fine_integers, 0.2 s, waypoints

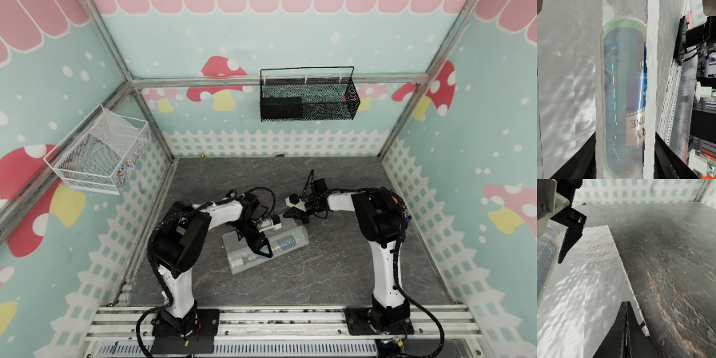R 379 -34 14, -7 90 -43, 100 7 -2, 0. L 219 50 33, -41 -58 -70, -71 -28 64, 54. Camera -58 45 796, 63 0 -77, -1 -100 0
37870,-3372,1356,-14734,-15583,-9023,0,21885,4960,3305,20393,-11759,-839,5450

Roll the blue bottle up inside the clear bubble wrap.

39198,-4181,1825,-15254,-15770,-8973,0,21033,4961,3309,20255,-12024,-1091,4215
